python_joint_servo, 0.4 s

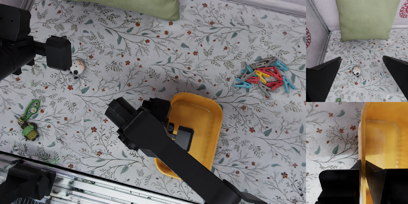R joints 61 116 91 -68 20 64, 231 -10 69, 26 -21 -94, -8 -98 20, 3. L joints -1 70 73 -45 0 -1, 349 298 273, 75 -2 -67, -2 -100 1, 85. Camera 139 2 760, 23 5 -97, 23 -97 1
right.servo_j([1.059, 2.031, 1.588, -1.186, 0.341, 1.118])
right.gripper.move(0.003)
left.servo_j([-0.016, 1.221, 1.280, -0.788, 0.009, -0.009])
left.gripper.move(0.085)

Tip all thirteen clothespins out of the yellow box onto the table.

right.servo_j([1.060, 2.031, 1.576, -1.172, 0.341, 1.118])
right.gripper.move(0.000)
